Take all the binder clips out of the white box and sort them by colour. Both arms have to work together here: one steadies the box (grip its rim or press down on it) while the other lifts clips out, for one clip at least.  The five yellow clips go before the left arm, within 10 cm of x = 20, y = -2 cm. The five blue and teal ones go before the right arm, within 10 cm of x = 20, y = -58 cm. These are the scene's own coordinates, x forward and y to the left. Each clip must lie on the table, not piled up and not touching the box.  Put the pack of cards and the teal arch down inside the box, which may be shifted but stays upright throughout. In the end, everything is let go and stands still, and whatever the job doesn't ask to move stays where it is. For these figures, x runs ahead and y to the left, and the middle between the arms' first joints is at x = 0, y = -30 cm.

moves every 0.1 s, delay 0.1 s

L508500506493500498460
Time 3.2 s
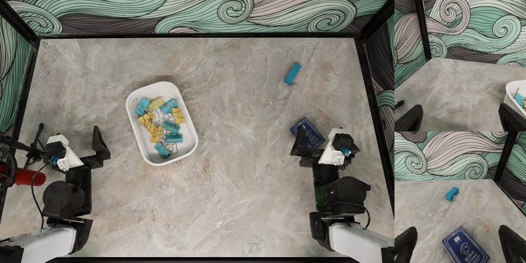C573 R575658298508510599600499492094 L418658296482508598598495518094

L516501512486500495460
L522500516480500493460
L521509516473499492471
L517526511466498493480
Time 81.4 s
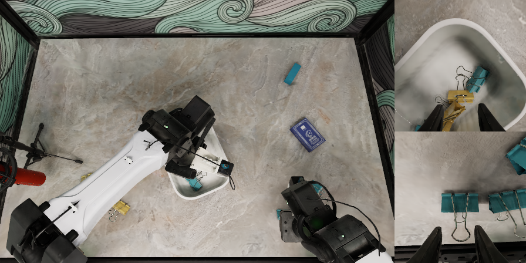C573 R556679240502600509600498499037 L493672275522597489464498407044

R501476501500494499500 L497515502
R500466502501487500500 L498513503
R499463502501482500500 L499511503
R501474498499484499500 L499508503
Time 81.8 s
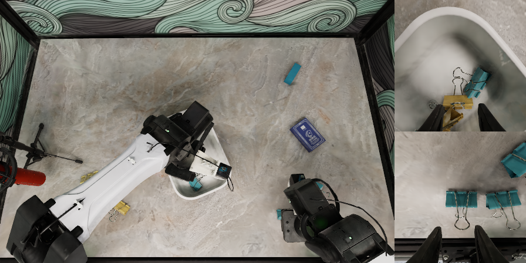C573 R555671242501599512600498508037 L493676275522597490464498407044

R497481498497483499500 L499508503
R494485500497483499500 L498509503
R491485503498483500500 L498510502
R492488504499486500500 L497510501
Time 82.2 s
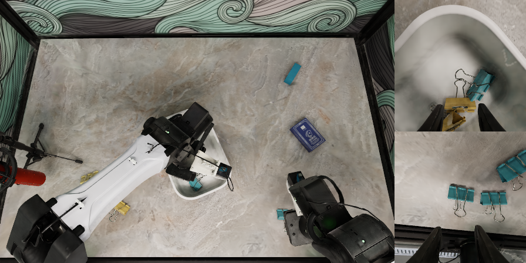C573 R555667243501599511598496522037 L493677275523597491464500407044

R491491504499488500500 L497509501
R490493503498488500500 L497509500
R489493504498488501500 L497510500
R489493505499488501500 L497510500
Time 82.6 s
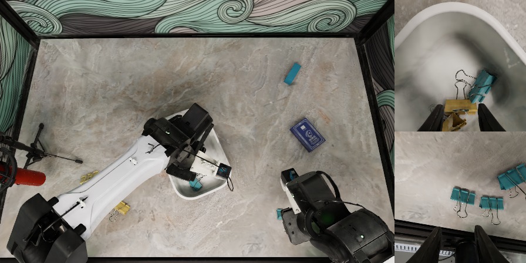C573 R553665244501599510595496531037 L493678275523597491464500407044

R489493505499489501500 L496510500
R490494505499490501500 L496509501
R492495503499493501500 L496508500
R493495502500495502500 L497507501
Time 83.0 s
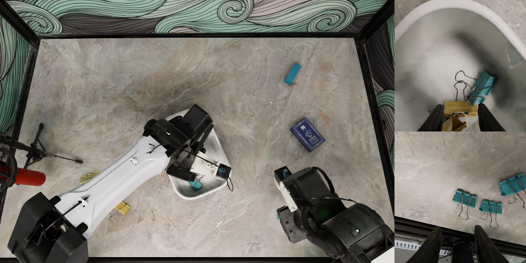C573 R552665245501600509592496538037 L493679275523597491464500407044

R494495501500496502500 L496506500
R494495501500497502500 L496506500
R495495501500497502500 L496505500
R495495501 L497505500
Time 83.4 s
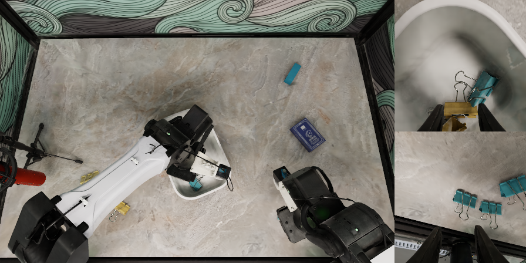C573 R551665245500600510592496540037 L493680275523597491464499407044

R496496501 L498502501
R497498500 L499501501
hold
hold
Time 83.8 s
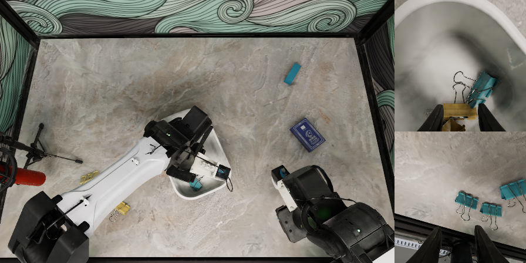C573 R550663246498599510591497542037 L493681275523597491464500407044

hold
hold
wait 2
L499500501501500500460
L499500501501500500460
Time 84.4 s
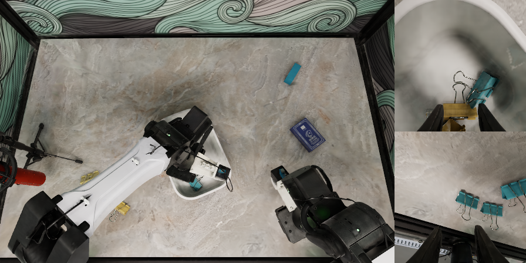C573 R550664245498600510591497542037 L493681275523597491464500407024

L500499501500500500477
L500499500500500500481
L500499500500500500481
L500499501500500500481
L507495504
L514491507
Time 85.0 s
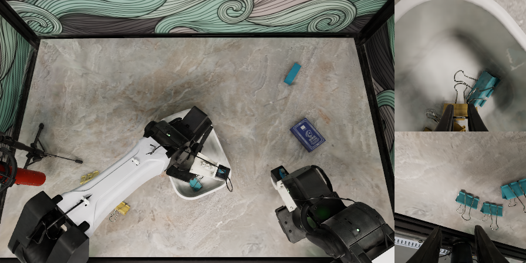C573 R550664245498600510591497542037 L493681275523597491464500407019

L522480510
L527471511
L520456504
L510447497
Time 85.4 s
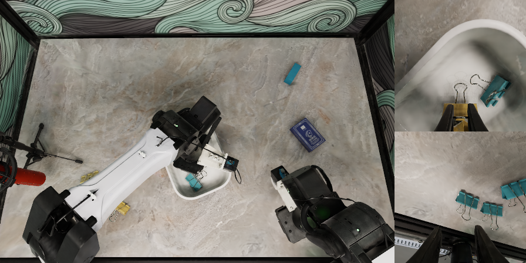C573 R550664245498600510591497542037 L500673281525597494464503407019

L499444491497500502490
L495444490496499503490
L494454489497499502490
L495462489499500500490
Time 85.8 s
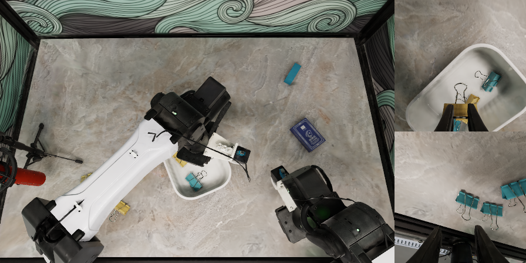C573 R550664245498600510591497542037 L502654282527596497464507407019

L494480488
L496488490
L500488494
L501488496
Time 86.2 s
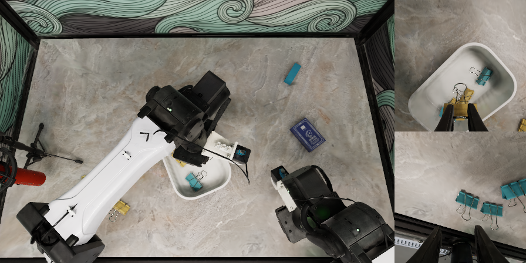C573 R550664245498600510591497542037 L500652280524597494464503407019

L502487497
L503487497
L503488498
L502491498
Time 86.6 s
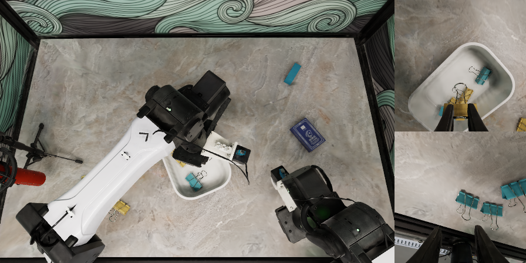C573 R550664245498600510591497542037 L500651280525597494464503407019

L501493497
L501494498
L501495499
hold
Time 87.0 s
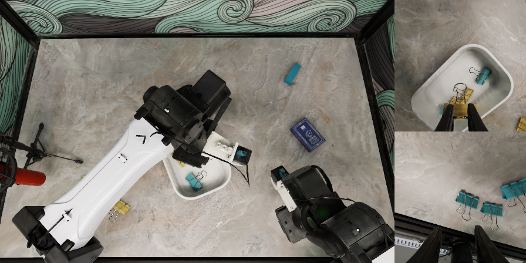C573 R550664245498600510591497542037 L500649279526597495464505407019

hold
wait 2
R490501505500494500509 L488496494499495500490
R480501509500488500509 L476490487499489500490
R481501508500488500505 L476491488499490500490
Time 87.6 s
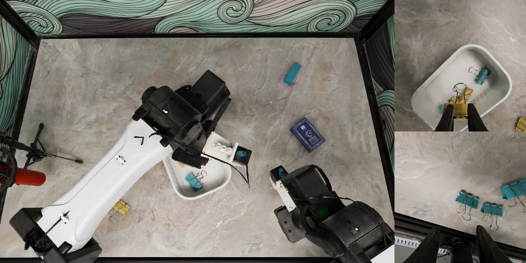C573 R548664246499600508589497545045 L498649277525597494467503406019

R480501510501487502500 L473490488500489499490
R479501511502487502500 L468497491500488499490
R474501513501485503500 L459505487498486501490
R479501510501488503500 L471504493499489501490
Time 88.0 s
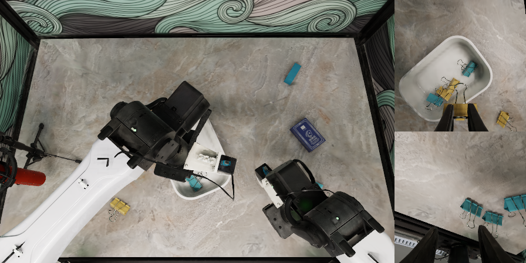C573 R542664249498600507583497556045 L488645270526597496477502403019

R480501510501488503500 L473502494501489500490
R479501509501486503500 L470506492501489500490
R474501510501484503500 L460510488499487502490
R479501508501487503500 L469507493500489501490
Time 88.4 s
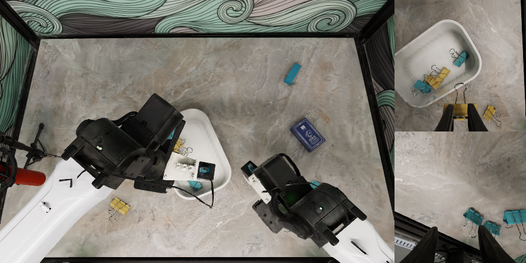C573 R537665251496600507576498565045 L478644265527596498487502401019

R480501508501487503500 L470507494501489501490
R480501508501486503500 L467511491500488502490
R476501510500484503500 L459514487499486503490
R481501507500487502500 L469511492500490502490
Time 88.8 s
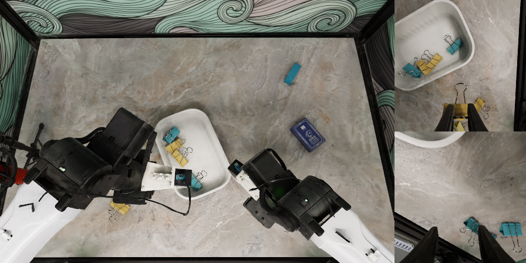C573 R532665254495600507568499574045 L468645260527596501498502400019

R480501507500486503500 L469511493500489502490
R479501507500484503500 L467515491499488503490
R478502507500483503500 L463518488498487503490
R476503508500481503500 L461516486499486503490
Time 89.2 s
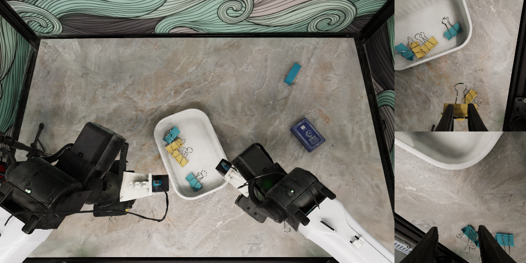C573 R526666257493600505558500582045 L458646256527596504510502400019

R475503508500480503500 L460515486499485503490
R478501507500482503500 L466515489499487503490
R477502507500480503500 L465516488498485503490
R477502506500478503500 L463518486497484503490
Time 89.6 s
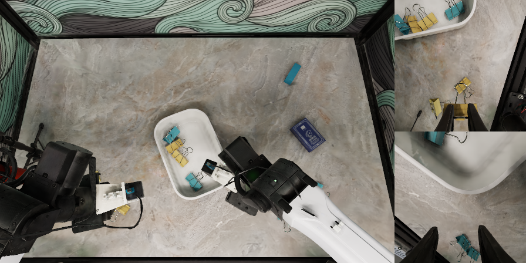C573 R521666260491600504544500590045 L448648251527596510524503403019

R481502504499482503500 L469516489497487503490
R480503504499481503500 L470517487496487503490
R479503504499479503500 L469519486496486503490
R476503506499476503500 L466526485495482503490
